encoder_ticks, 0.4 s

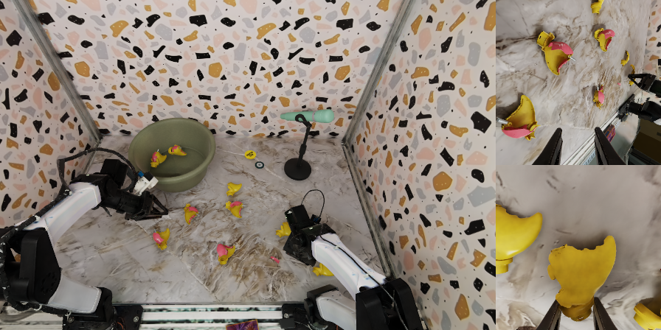R joints 17 63 29 -45 8 47, 182 -275 28, 24 -8 -97, -51 -86 -5, 30. L joints -4 85 59 -54 43 -5, 268 172 135, 9 -69 -72, -10 -72 68, 30. Camera -161 -72 876, 65 -4 -76, -2 -100 3
2241,2764,2379,1536,2142,2580,30,2008,3013,2722,1433,2536,1993,30

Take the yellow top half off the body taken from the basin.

2237,2774,2360,1543,2144,2561,0,2008,3023,2733,1408,2565,2005,31
